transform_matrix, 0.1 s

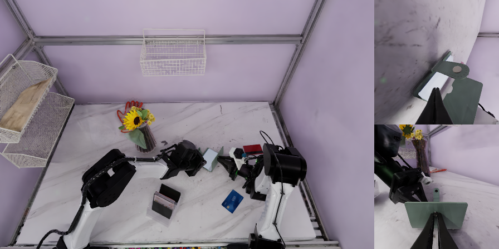R 355 -215 59, 55 83 -10, 83 -55 -1, 5. L 362 -144 25, 40 -65 -65, 40 -51 76, 0. Camera -115 -65 882, 63 -1 -78, -2 -100 0
right matrix: 0.066 0.833 0.550 0.355 0.081 -0.553 0.829 -0.215 0.995 -0.010 -0.104 0.059; gripper: 0.005
left matrix: 0.825 0.401 0.397 0.362 0.562 -0.513 -0.649 -0.144 -0.057 0.759 -0.649 0.025; gripper: 0.000

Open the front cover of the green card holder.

right matrix: 0.062 0.834 0.549 0.351 0.061 -0.552 0.832 -0.221 0.996 -0.018 -0.085 0.061; gripper: 0.000
left matrix: 0.814 0.430 0.391 0.360 0.578 -0.537 -0.614 -0.135 -0.054 0.726 -0.685 0.013
